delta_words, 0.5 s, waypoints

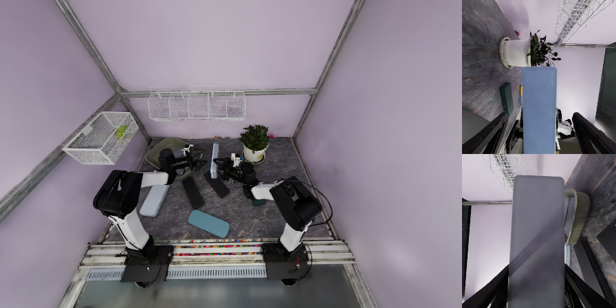R -80 599 419, -87 1 49, 0 100 -2, 68. L -150 599 474, 94 2 35, 1 -100 3, 89. Camera 794, 0 77 63, 100 0 0

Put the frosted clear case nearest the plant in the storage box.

R up 2 tipaway 0 close 41 L right 51 down 1 away 3 cw 1 tipleft 1 open 1
